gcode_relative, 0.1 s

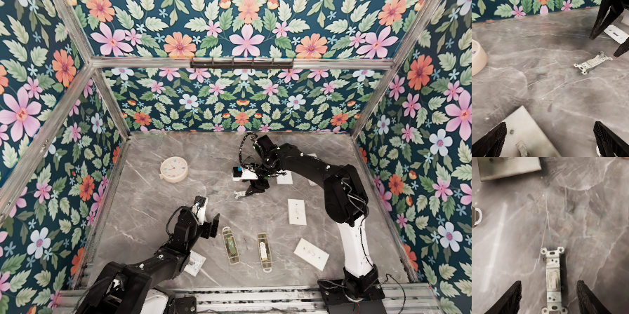R 387 -4 82, -2 55 -84, 100 7 2, 57. L 291 161 84, 80 -37 -48, -42 -91 1, 91. Camera -108 106 923, 61 -8 -79, -11 -99 2

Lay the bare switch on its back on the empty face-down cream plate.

T1 G91 G1 X1.8 Y-0.1 Z-3.0 A-0.1 B0.1 C0.1 S55.6
T2 G91 G1 X0.0 Y0.0 Z0.0 A0.0 B0.0 C0.0 S91.8
